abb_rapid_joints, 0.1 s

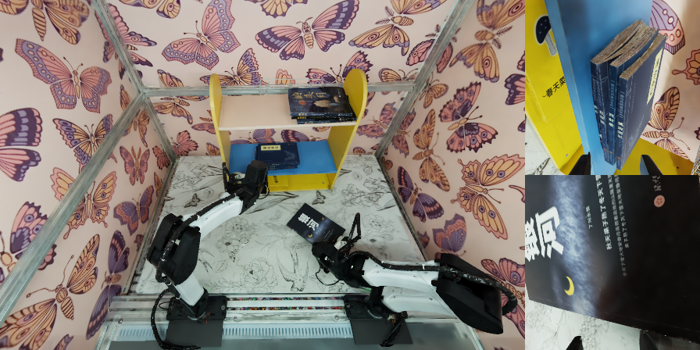R joints 57 68 15 -2 27 105, 199 -138 29, 66 18 -72, -59 -47 -66, 35. L joints -34 97 69 -2 -18 -106, 443 74 211, 86 -20 -47, 48 1 87, 34. Camera -126 66 883, 64 1 -77, -1 -100 -2
T_ROB_R: MoveAbsJ [56.6,68.2,15.5,-1.6,27.3,105.2], vmax, fine, tool0;
T_ROB_R: g_MoveTo 35.2;
T_ROB_L: MoveAbsJ [-33.9,96.7,68.9,-2.2,-18.1,-106.2], vmax, fine, tool0;
T_ROB_L: g_MoveTo 33.7;

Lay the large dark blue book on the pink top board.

T_ROB_R: MoveAbsJ [51.0,65.8,13.7,1.1,22.1,99.0], vmax, fine, tool0;
T_ROB_R: g_MoveTo 35.1;
T_ROB_L: g_MoveTo 34.4;
